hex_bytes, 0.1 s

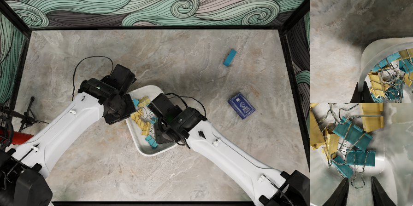R 31 697 106, -18 98 3, 97 18 16, 31. L -111 691 179, 11 99 5, 92 -12 38, 3. Camera 753, -1 95 30, 100 1 0

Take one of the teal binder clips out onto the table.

8008008007F880B7FFAD6800800800800800800FFF
